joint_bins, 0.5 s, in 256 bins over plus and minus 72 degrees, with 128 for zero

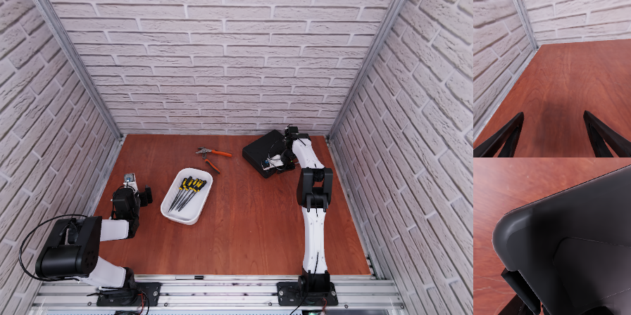R joints 0 145 130 -66 -13 -107, 525 -266 20, 13 23 -96, 94 28 19, 38. L joints 5 89 21 43 -14 5, 375 369 69, 85 30 -42, 25 -95 -17, 85. Camera -104 -48 901, 62 -1 -79, 0 -100 2

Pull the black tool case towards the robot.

139 114 103 133 130 148 94 128 128 128 128 128 128 255
